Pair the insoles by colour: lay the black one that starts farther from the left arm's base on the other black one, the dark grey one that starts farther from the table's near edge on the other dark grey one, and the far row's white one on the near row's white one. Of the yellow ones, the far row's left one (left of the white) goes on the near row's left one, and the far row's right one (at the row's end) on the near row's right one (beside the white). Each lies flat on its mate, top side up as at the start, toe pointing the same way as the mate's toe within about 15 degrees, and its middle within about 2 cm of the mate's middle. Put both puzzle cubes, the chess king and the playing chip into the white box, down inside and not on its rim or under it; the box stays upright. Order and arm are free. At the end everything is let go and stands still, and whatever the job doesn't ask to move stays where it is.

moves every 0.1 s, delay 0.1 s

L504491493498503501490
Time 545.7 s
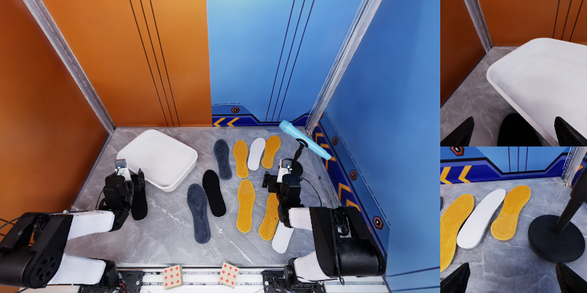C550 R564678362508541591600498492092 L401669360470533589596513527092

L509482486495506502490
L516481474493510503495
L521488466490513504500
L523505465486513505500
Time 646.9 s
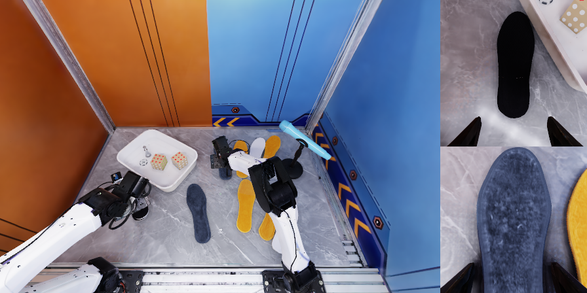C550 R505695392493582557599498515081 L417668324474587542585500553076

R503508494497500498460
R503508494497500498460
R503509494497500498460
R503508494497499498460
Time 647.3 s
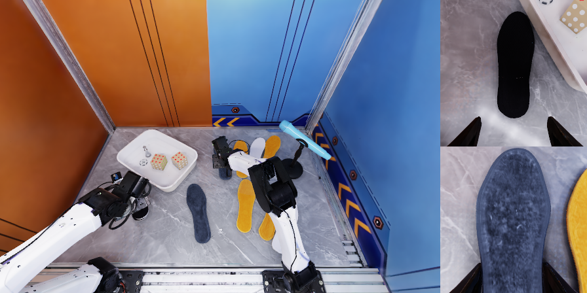C550 R505695392493582557599498515061 L417668324474587542585500553076

R503508494497499498460
R503508494497500498490
R503508494497500498490
R503508494497500498490
R501497497498500499490
R500485500499500500490
R500476500
R500468500
R500469501
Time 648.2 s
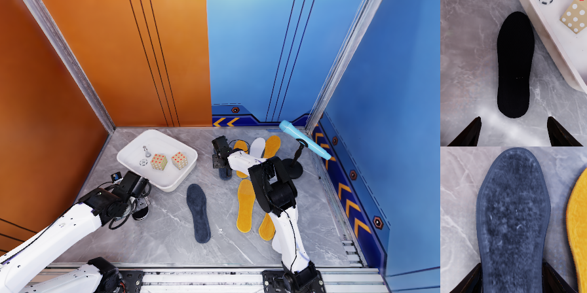C550 R505695391494583555599498515061 L417668324474587542585500553076

R499471502
R498471504504500502490
R498471505504500502490
R498471505504500502490
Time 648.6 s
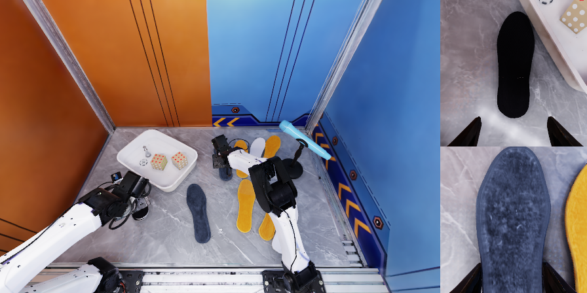C550 R505694391494584554599497515061 L417668324474587542585500553076

R498472504504500502490
R498472505504500502490
R497473508505500503490
R495476510506500503490
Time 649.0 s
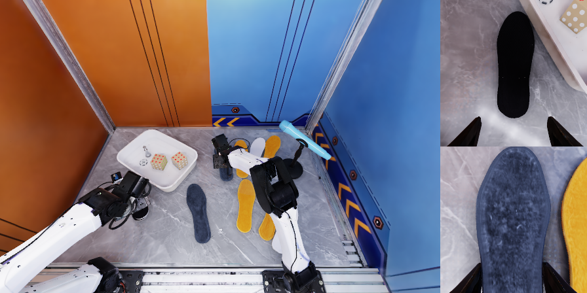C550 R506692389495585552599497515061 L417668324474587541585500553076

R495483509506500503490
R497492506504500501490
R499499505
R499501504
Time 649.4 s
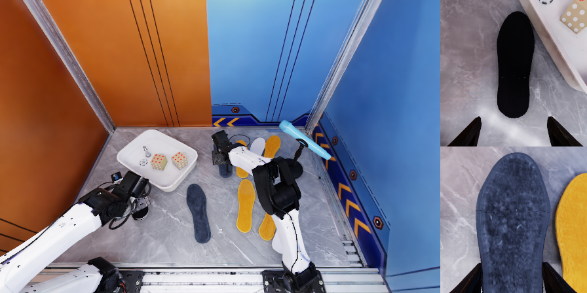C550 R505687391493583556599498515061 L417668324474587541585500553076

R500502503
R500502502
R501503501
R501503500
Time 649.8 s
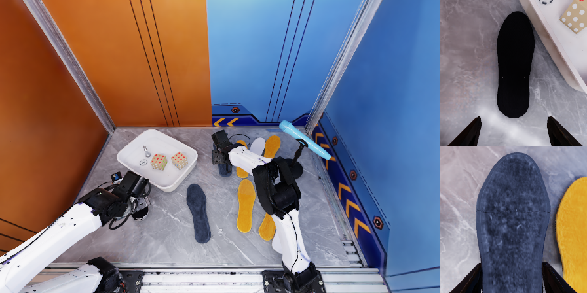C550 R504686392492582557599499515061 L417668324474587541585500553076

R502504500
R502504499
R501504499
R501504499
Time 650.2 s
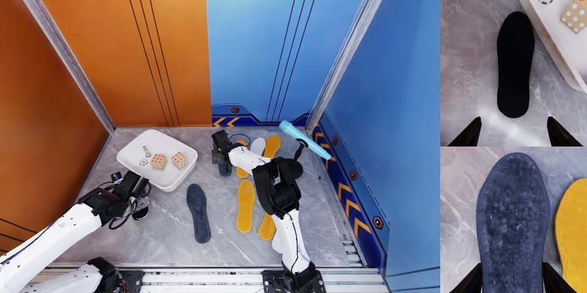C550 R504686392493582557599498515061 L417668324474587541585500553076

R501504499
R501504499
R500504499
R500504499
R498496493
R495489486
R490485473499499500490
R486482460
R487480460500499501490
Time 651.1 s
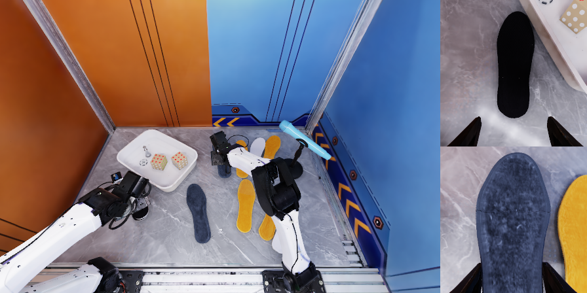C550 R502686386493583556599497517061 L417668324474587541585500553076

R487480461501499501490
R488484461
R489489457
R486491456500501501490
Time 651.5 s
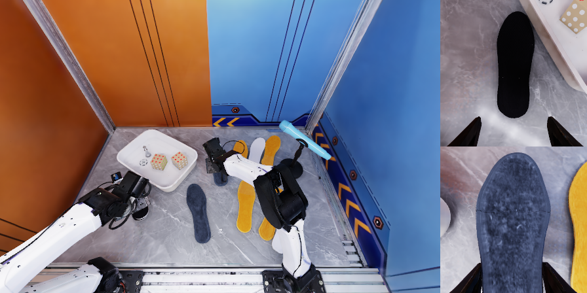C550 R497683374492583555598496520061 L417668324474587541585500553076

R486490457501501502490
R487489458501501502490
R488490457
R488490458502501502490
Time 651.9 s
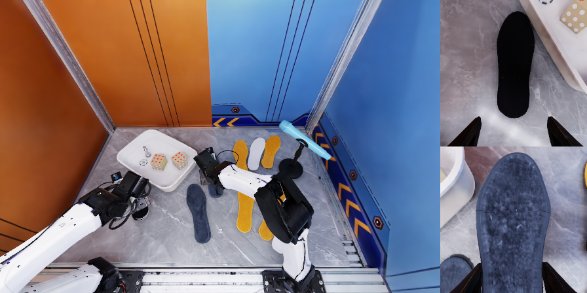C550 R491682360490583555597496522061 L417668324474587541585500553076

R489492457
R490493457501502501490
R490493458
R491495457500502500490
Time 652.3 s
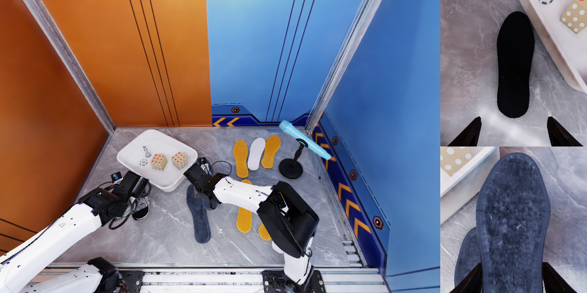C550 R484681346488582556597497525061 L417668324474587541585500553076

R494498456
R495502456
R497504458500503499490
R499508464500503499490
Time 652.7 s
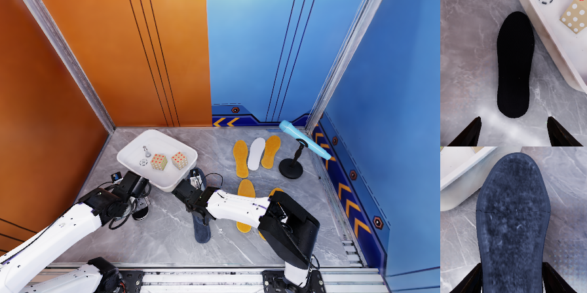C550 R478682332487582556596497527061 L417668324474587542585500553076

R502511471500504499490
R504510479500504500490
R505512486501504500490
R506514492501504499490
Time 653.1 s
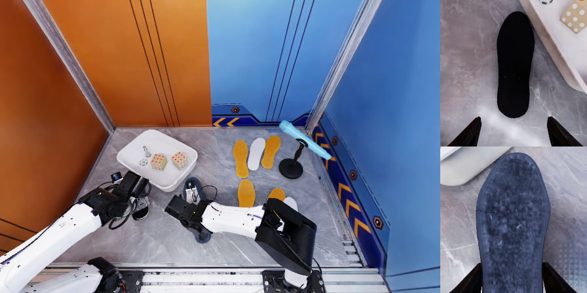C550 R477685324487582555596497527061 L417668324474587542585500553076

R506515496501504499490
R506513498501503499490
R507516498
R507517497500502497490
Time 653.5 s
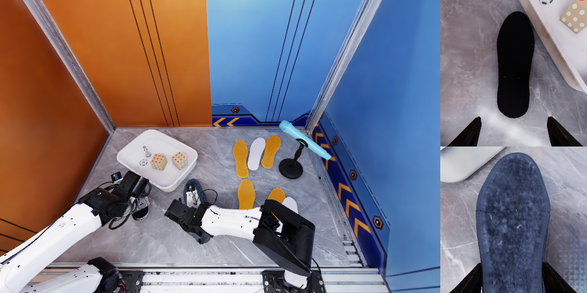C550 R477687324487581556597498525061 L417668324474587542585500553076

R506517497
R507515497
R508514497
R508514497
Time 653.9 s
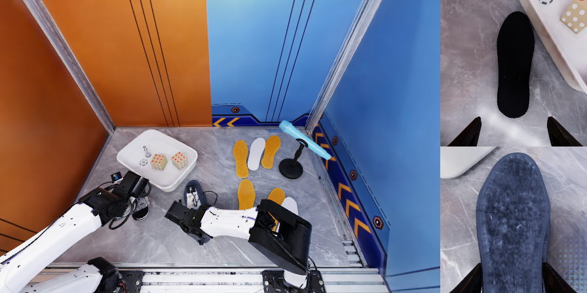C550 R477689324487581556597498525061 L417668324474587542585500553076

R507513497
R508512497499501497490
R508510497499501497490
R508509497
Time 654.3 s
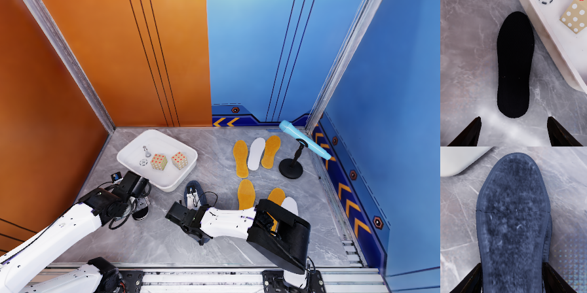C550 R476690324487581557597499525061 L417668324474587542585500553076

R508509497499501497490
R508509497499501497490
R507508497
R505506498
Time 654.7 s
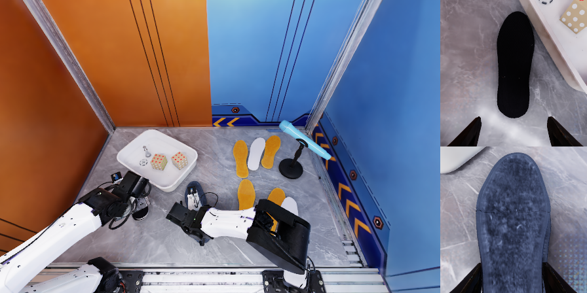C550 R478692324488582556597497525061 L417668324474587542585500553076

R503503499
R502501499
hold
hold
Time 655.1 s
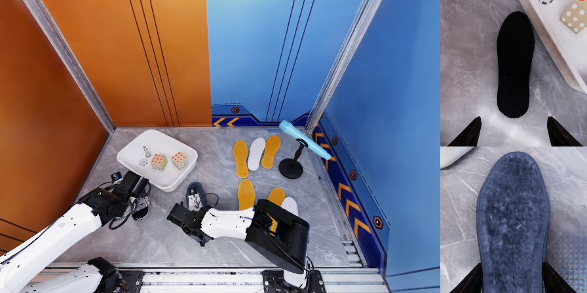C550 R478692323489582556597497524061 L417668324474587542585500553076

hold
hold
R501501500500500499514
R501500500500500500513
R501500500500500500512
